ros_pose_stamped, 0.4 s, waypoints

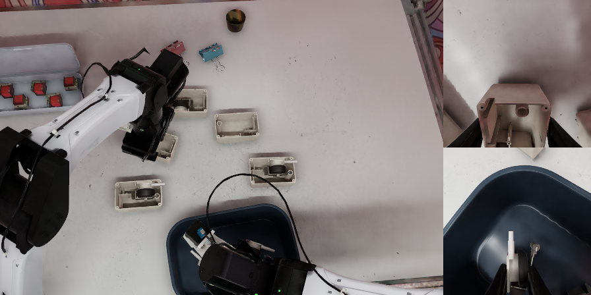R 112 -17 40, 26 45 -85, 75 -65 -11, 21. L 361 117 37, 2 8 -100, 96 -30 -1, 63. Camera 10 -15 878, 38 -2 -93, 1 -100 2
right_pose: {position: {x: 0.1116, y: -0.0166, z: 0.0405}, orientation: {x: -0.881, y: -0.388, z: -0.220, w: 0.159}}
right_gripper: {position: 0.0212}
left_pose: {position: {x: 0.3608, y: 0.1167, z: 0.0369}, orientation: {x: -0.804, y: -0.593, z: -0.031, w: 0.027}}
left_gripper: {position: 0.0626}

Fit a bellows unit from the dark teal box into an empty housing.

right_pose: {position: {x: 0.1125, y: -0.0141, z: 0.0808}, orientation: {x: -0.881, y: -0.388, z: -0.219, w: 0.160}}
right_gripper: {position: 0.0142}
left_pose: {position: {x: 0.3606, y: 0.1145, z: 0.0443}, orientation: {x: -0.808, y: -0.584, z: 0.062, w: -0.045}}
left_gripper: {position: 0.0780}
